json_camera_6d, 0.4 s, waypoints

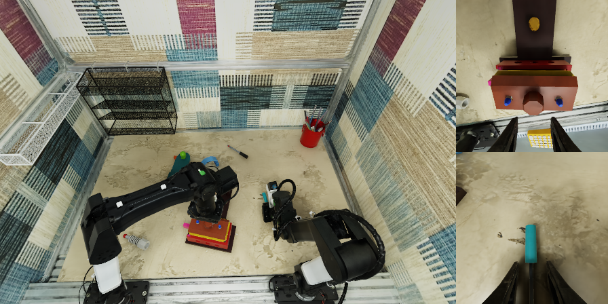R 167 217 939, -16 -10 98, 98 -14 15, 35. L -67 222 757, 0 64 77, 98 17 -14, 38. Camera 881, -2 -63 -77
{"right": {"position": [0.167, 0.217, 0.939], "rotation": [-0.120, -0.986, -0.120, 0.979, -0.137, 0.150], "gripper": 0.035}, "left": {"position": [-0.067, 0.222, 0.757], "rotation": [0.219, -0.752, 0.622, 0.976, 0.169, -0.140], "gripper": 0.038}}

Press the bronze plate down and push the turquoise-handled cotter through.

{"right": {"position": [0.162, 0.206, 0.946], "rotation": [-0.113, -0.984, -0.139, 0.979, -0.135, 0.154], "gripper": 0.034}, "left": {"position": [-0.067, 0.222, 0.757], "rotation": [0.219, -0.752, 0.622, 0.976, 0.170, -0.139], "gripper": 0.037}}
